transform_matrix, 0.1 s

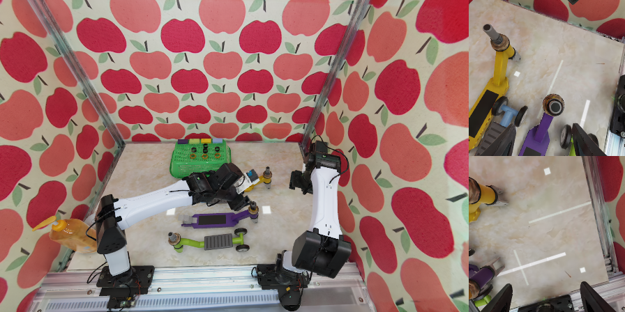R 257 -379 222, 23 -7 -97, -28 -96 0, 65. L 228 -155 216, 26 -64 -72, -91 -42 4, 57. Camera -142 -90 879, 66 -3 -75, -2 -100 2
right matrix: 0.931 -0.284 0.229 0.257 -0.276 -0.959 -0.067 -0.379 0.239 0.000 -0.971 0.222; gripper: 0.065
left matrix: 0.328 -0.908 0.262 0.228 -0.647 -0.418 -0.638 -0.155 0.689 0.040 -0.724 0.216; gripper: 0.057

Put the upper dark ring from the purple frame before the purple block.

right matrix: 0.931 -0.284 0.229 0.257 -0.276 -0.959 -0.067 -0.378 0.239 0.000 -0.971 0.222; gripper: 0.066
left matrix: 0.324 -0.910 0.258 0.219 -0.636 -0.411 -0.653 -0.176 0.700 0.048 -0.712 0.189
